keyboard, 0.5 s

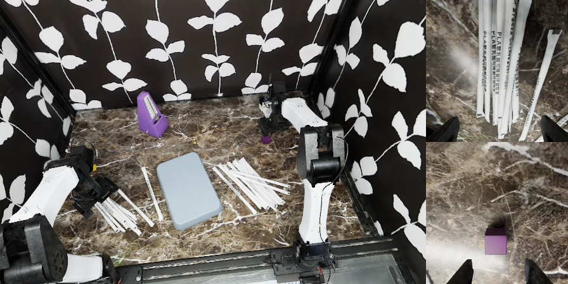R 204 804 609, -7 96 26, 96 -1 29, 53. L -393 797 309, 0 100 -1, 60 0 80, 83. Camera 879, -2 82 57, 100 3 0

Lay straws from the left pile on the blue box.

R> a2 r1 x1
